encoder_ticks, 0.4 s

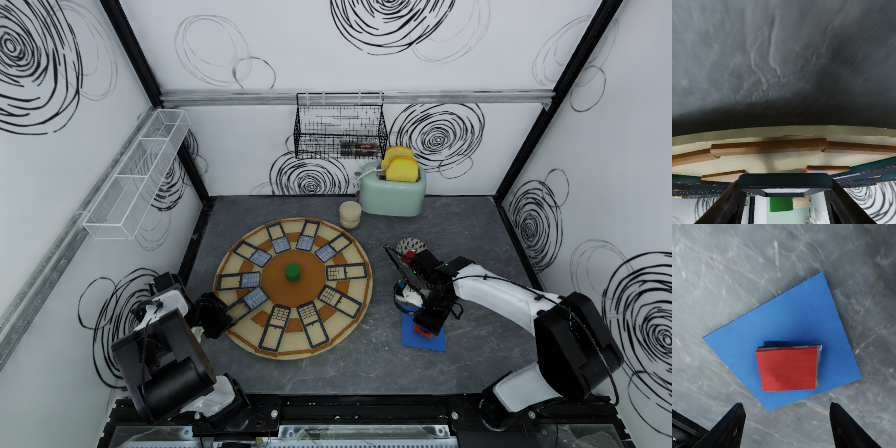R joints 30 88 54 -56 0 -25, 215 -187 65, -1 -2 -100, 81 -59 1, 63. L joints 33 82 40 -41 29 -97, 236 371 54, 36 -34 -87, 75 66 5, 54. Camera -123 66 885, 64 0 -77, 0 -100 0
2388,3050,2657,1406,2046,1764,63,2422,2986,2501,1579,2374,940,54

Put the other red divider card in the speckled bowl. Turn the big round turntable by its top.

2381,3071,2631,1458,2038,1722,63,2423,2993,2496,1581,2371,942,42
